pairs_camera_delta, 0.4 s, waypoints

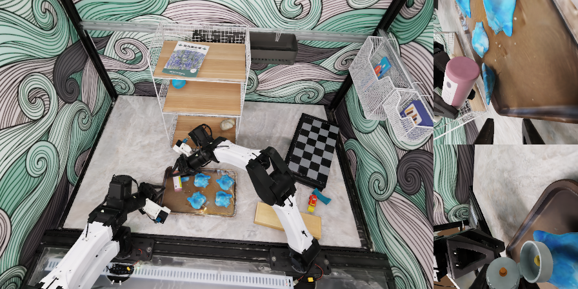R -162 118 897, -80 54 24, 44 27 85, 27. L -214 179 881, 54 -12 83, -43 81 39, 28. Camera 894, 1 -56 -83

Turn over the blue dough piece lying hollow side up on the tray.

R: position x=+19 y=-5 z=-16 rotation rx=+35.9 ry=-24.3 rz=-10.6 grip=-27 | L: position x=+13 y=-11 z=+8 rotation rx=-1.5 ry=-2.7 rz=-1.4 grip=+7
